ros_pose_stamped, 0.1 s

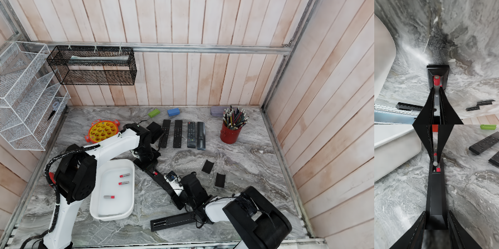R 265 -58 21, 50 58 -64, 76 -65 0, 40. L 345 40 39, -10 -14 -99, 76 -65 2, 9. Camera -86 -97 879, 64 -1 -77, 2 -100 3
right_pose: {position: {x: 0.2653, y: -0.0580, z: 0.0213}, orientation: {x: -0.822, y: -0.380, z: -0.387, w: 0.176}}
right_gripper: {position: 0.0401}
left_pose: {position: {x: 0.3454, y: 0.0402, z: 0.0387}, orientation: {x: 0.905, y: 0.418, z: -0.073, w: 0.044}}
left_gripper: {position: 0.0093}

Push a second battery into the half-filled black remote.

right_gripper: {position: 0.0281}
left_pose: {position: {x: 0.3389, y: 0.0318, z: 0.0459}, orientation: {x: 0.906, y: 0.412, z: -0.080, w: 0.057}}
left_gripper: {position: 0.0000}
